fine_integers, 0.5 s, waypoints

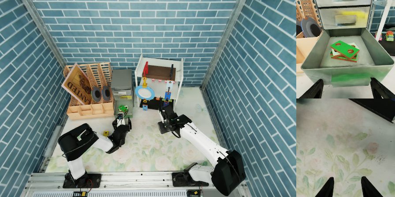R 266 -166 146, 42 16 -89, 34 -94 0, 45. L 359 103 83, 97 4 -24, 4 -100 -2, 76. Camera -128 -60 894, 64 -1 -77, -1 -100 1
26582,-16564,14551,-29308,-5157,-6989,4520,35946,10324,8305,-24393,-307,-19139,7569

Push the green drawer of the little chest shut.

24245,-22030,13610,-29963,-3903,-6534,4402,46085,10250,8815,-24303,-323,-19484,7612
